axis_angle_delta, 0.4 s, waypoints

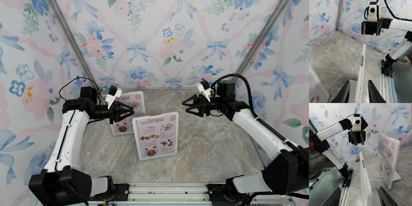R 303 -75 335, -10 99 -5, 92 8 -37, 59. L 279 181 334, 20 -95 -22, -89 -27 36, 29. Camera -51 74 797, 63 0 -78, 0 -100 0

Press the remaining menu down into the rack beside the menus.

right position: 0.0 0.0 0.0; gripper: 6.0
left position: -0.5 1.2 1.5; rotation: -0.40 -0.09 0.91 3.1; gripper: 3.0
